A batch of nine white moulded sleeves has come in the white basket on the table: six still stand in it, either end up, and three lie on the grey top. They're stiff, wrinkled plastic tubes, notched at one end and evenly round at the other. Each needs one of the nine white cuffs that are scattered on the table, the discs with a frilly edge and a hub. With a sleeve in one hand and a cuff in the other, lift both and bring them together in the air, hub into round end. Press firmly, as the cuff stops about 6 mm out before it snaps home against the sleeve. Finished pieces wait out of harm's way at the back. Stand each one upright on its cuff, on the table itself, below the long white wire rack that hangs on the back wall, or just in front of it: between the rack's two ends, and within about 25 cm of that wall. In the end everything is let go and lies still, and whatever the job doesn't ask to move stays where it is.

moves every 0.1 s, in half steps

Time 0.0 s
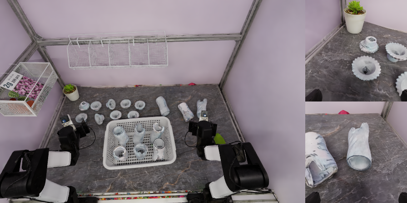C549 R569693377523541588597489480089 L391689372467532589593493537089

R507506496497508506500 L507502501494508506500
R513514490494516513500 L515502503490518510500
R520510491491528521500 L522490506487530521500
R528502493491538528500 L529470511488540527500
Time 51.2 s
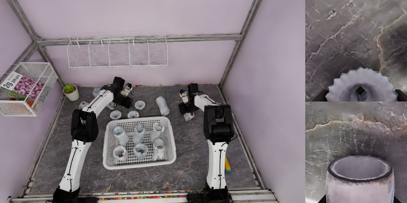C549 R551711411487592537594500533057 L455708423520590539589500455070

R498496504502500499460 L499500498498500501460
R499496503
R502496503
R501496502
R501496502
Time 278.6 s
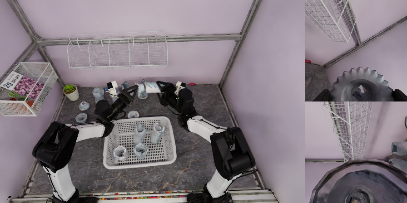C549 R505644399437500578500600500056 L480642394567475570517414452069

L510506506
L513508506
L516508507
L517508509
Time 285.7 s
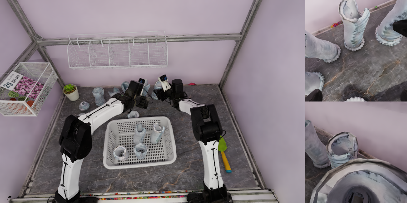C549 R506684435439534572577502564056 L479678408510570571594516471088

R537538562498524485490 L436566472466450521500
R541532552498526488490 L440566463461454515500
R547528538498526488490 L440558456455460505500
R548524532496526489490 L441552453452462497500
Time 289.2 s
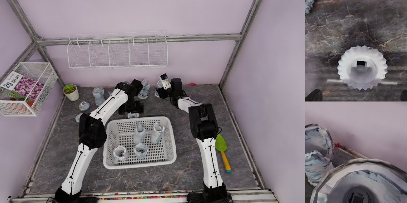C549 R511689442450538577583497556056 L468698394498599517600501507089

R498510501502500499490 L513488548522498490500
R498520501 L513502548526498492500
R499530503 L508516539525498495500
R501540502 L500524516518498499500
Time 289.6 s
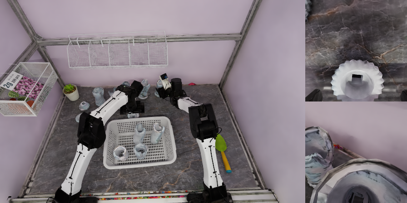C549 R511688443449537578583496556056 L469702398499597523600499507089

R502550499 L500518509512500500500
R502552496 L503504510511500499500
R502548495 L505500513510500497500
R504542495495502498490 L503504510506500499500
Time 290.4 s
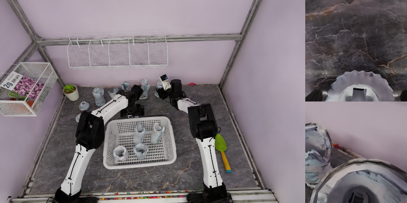C549 R511690443449536578583496556056 L469708398499596526600499508089

R504542495494502497490 L496514498
R505538497495502498490 L498508501
R505528497495502498528 L500508500
R503510498497502499528 L499506498
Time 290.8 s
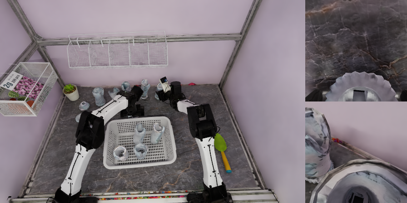C549 R511695442449538577583497556070 L469709398499596526600499508089

R502502499499502498525 L499506498
R501504497 L499506498
R502504499
R502504499
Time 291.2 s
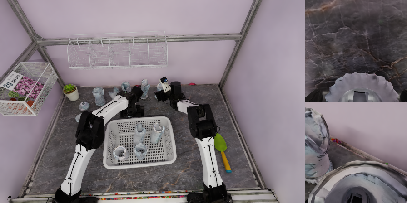C549 R511695443450538578583496555083 L469709398499597526600499508089

hold
hold
hold
hold
hold
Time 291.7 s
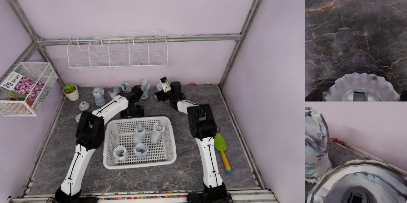C549 R511695442450538578583496555083 L469709398499597526600499508089

hold
hold
hold
hold
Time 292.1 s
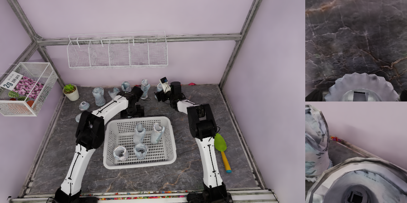C549 R511696442450539578583497555083 L469709398499597526600499508089

R500496500
R500496500
R506486490503498501506 L499496503
R511476480504496502506 L499494503
R524464457 L500494504498500501460
R535432444508496502500 L502494503500500500460
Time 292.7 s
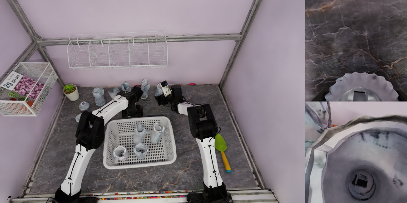C549 R513702436451545575583499556088 L469709398499596526600499508071

R538402446515496506500 L502494503500500500460
R532382447517494506500 L501502502498500501460
R520388443514492508500 L501502502498500501460
R511410439508490507500 L501502502498500501460
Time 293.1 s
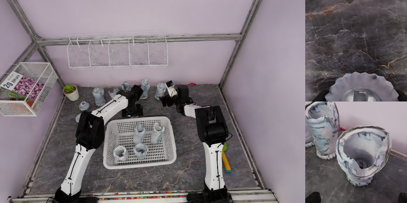C549 R519690427450543575583499556088 L469707399499596527600499508070

R495414438505486509500 L500508500
R485416437502484508500 L498514497
R480416436499484507500 L498516497
R472416431499482507500 L499516498
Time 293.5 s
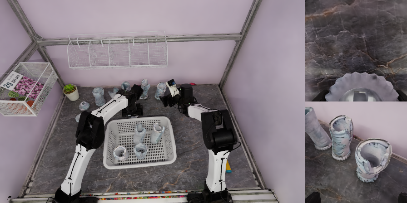C549 R519679419445541573580500560088 L469707399499596527600499508070

R469416430499480507500 L499514498
R465422426499478507500 L500508500
R467446443498482505500
R466454436499478503500
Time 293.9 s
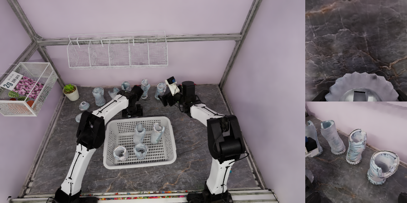C549 R516668411439539570576501565088 L469709399499597526600499508070

R466458427498474501500
R464452412498470501500
R469454428501476502500
R467454425503472501500
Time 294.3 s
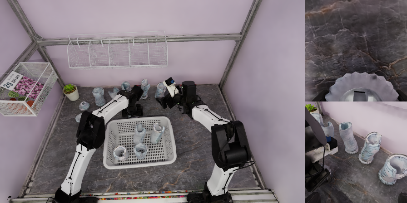C549 R512663402433539563569501573088 L469709399499597526600499508070

R465462419502470499500
R464468403498464497500
R471470420499470498500
R469472417501468497500
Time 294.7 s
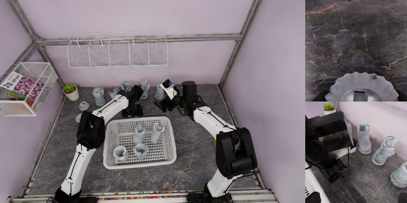C549 R508658392426540554559500581088 L469709399499597526600499508070

R469482409500464496500
R468488408500464496500
R469494400501460493500
R470502395501456493500
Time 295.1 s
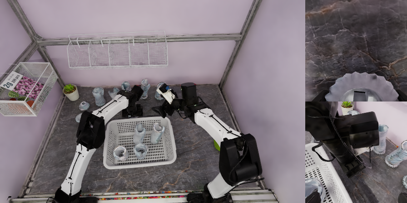C549 R504657382420542543546497589088 L469709399499597526600499508070

R475506406499462494500
R474512402498460492500
R474514397500456491500
R478510409499462494500
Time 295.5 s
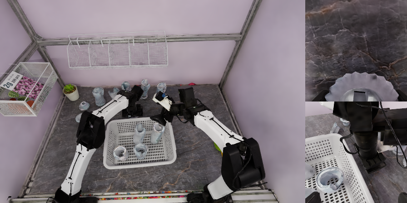C549 R500659370416547528529495595088 L469709399499597526600499508070

R479516406498460492500
R481524401497456490500
R484520415498462492500
R483528413496462493500
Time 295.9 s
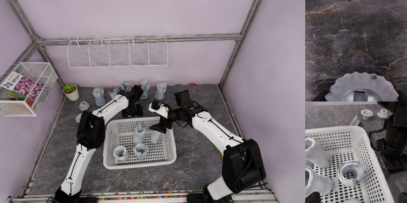C549 R497663360416552514512493599088 L469709399499597526600499508070

R485534412495460491500
R486530423496466493500
R487536420492464491500
R488542422491464492500
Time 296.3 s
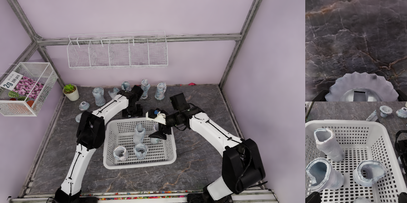C549 R495667351418557502496491600088 L469709399499597526600499508070

R487542425490466490500
R488540431489470493500
R491532439489474493500
R493528447488478495500
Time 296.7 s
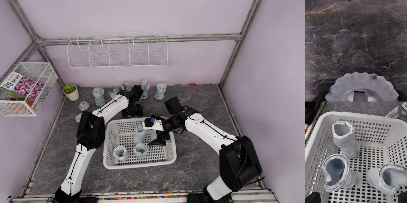C549 R493672343422561490482493598088 L469709399499597526600499508070

R494526453488482495500
R495520459489484497500
R496518461489486497500
R499514466489490497500
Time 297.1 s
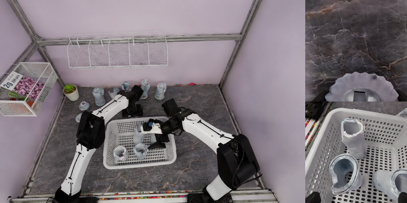C549 R491675340424563485476493597088 L469709399499597526600499508070

R496514468487492498500
R494514469487492498500
R493516467487492498500
R495514471487492498500
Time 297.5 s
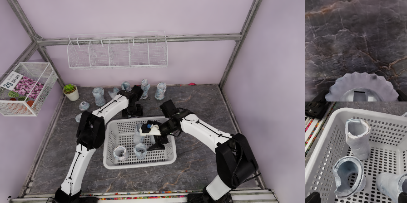C549 R490676338425563482473494596088 L469709399499597526600499508070

R500510475487494498500
R502508478488496500500
R503506480490498499500
R501504481490498499500
R501504481490498499500
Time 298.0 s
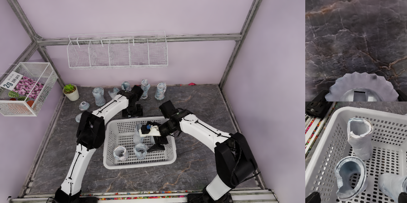C549 R490677338425564481472496596088 L469709399499597526600499508070

R502502483491498500500
R501502486491498500500
R501500490494498501500
R499498494
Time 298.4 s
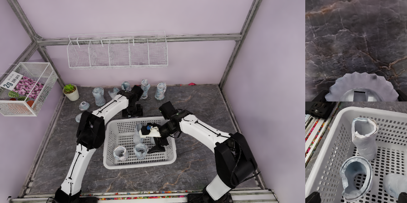C549 R491677336426563478471499596088 L469709399499597526600499508070

hold
hold
hold
hold
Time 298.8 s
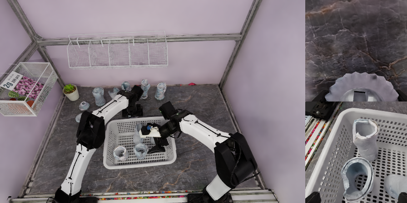C549 R490677335425563478471500596088 L469709399499597526600499508070

R492506507504502502500
R486510512506502503500
R477528513507504505500
R470540517507504505500
R468552513507506505500
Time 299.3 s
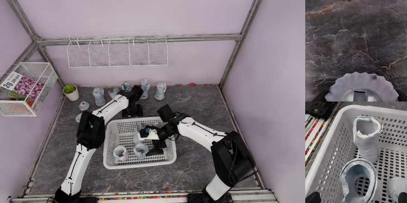C549 R488682334425562477470500595088 L469709399499597526600499508070

R467554514506506503500
R475534517509506504500
R476528518511506503500
R479526519511506503500
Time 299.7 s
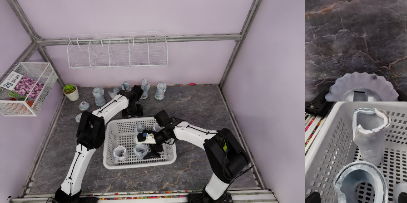C549 R484689333424561477470500595088 L469709399499597526600499508070

R481526515509506500500
R483528514506506499500
R486524515506506499500
R489522513506506499500
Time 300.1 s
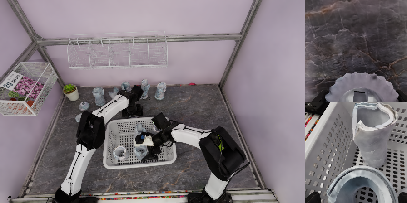C549 R482693332424561476470500595088 L469709399499597526600499508070

R492522514508504498500
R492516514508504498500
R494514513508504498500
R496516509505504497500
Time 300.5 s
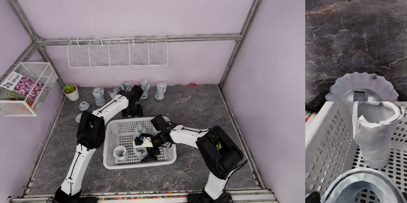C549 R481695332424561476470500595088 L469709399499597526600499508070

R498516508505504497500
R499514510504504495500
R500510512505504497500
R501506513505504497500
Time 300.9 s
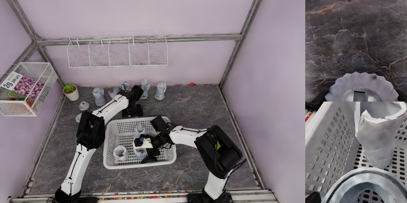C549 R481697331425561475469501595088 L469709399499597526600499508070

R501504513505506497500
R501504513505506497460
R501504513505506497460
R500504512505504497460
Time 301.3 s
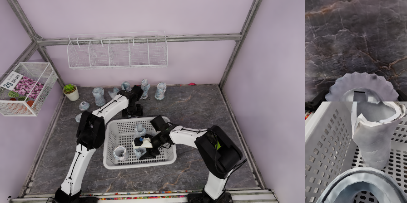C549 R481696332424561476470499595059 L469709399499597526600499508070

R504508507502504495460
R506508506502504495460
R505508504502504495460
R505508504
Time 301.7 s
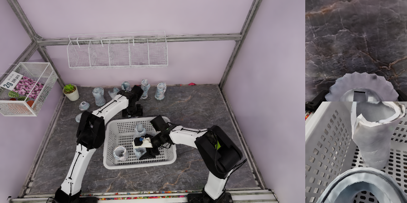C549 R481696332424561476470499595059 L469709399499597526600499508070

R505508504
R505508504
R505508504
R505508504
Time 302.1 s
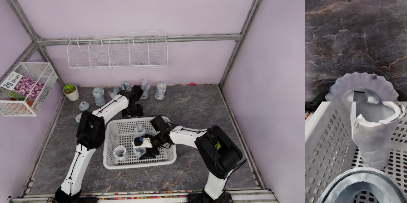C549 R481696332424561477470499595059 L469709399499597526600499508070

R505508504
R505506504
R504506502
R504506502
R504506502
R504506502
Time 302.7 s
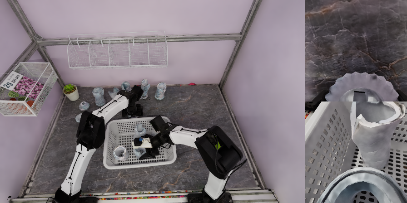C549 R480696332424561477470499595059 L469709399499597526600499508070

R504506502
R504506502
R508496493496502493490 L496486498
R512486484490502490490 L494472497497502502490
R505442481489504493490 L494438517508504493490
R501400474486504496490 L495408540520504486490
R494368478488510511460 L491398553529504479490
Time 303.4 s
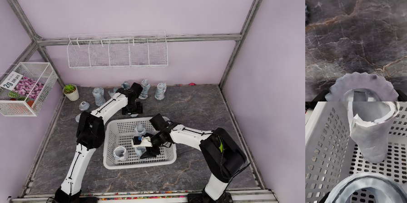C549 R483693332429568480476503597056 L469704402500596529600498507070

R486344487492512530460 L493376568541506470490
R487342498494520547460 L498354573552506461490
R495350507492524555460 L498350565557508459490
R506366506490526559490 L505360545555512455490
